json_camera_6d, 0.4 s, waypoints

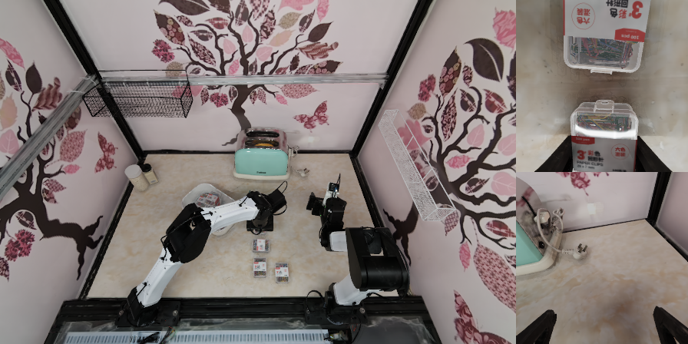R 270 102 938, 12 -49 87, 99 17 -4, 93. L 8 228 951, 0 48 88, 100 0 0, 50. Camera 899, -1 -64 -77
{"right": {"position": [0.270, 0.102, 0.938], "rotation": [0.125, -0.857, -0.499, 0.985, 0.167, -0.040], "gripper": 0.093}, "left": {"position": [0.008, 0.228, 0.951], "rotation": [0.004, -0.877, 0.481, 1.000, 0.003, -0.002], "gripper": 0.050}}

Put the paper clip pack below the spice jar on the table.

{"right": {"position": [0.270, 0.102, 0.938], "rotation": [0.125, -0.857, -0.499, 0.985, 0.167, -0.040], "gripper": 0.093}, "left": {"position": [0.006, 0.230, 0.955], "rotation": [-0.011, -0.883, 0.470, 1.000, -0.004, 0.017], "gripper": 0.069}}
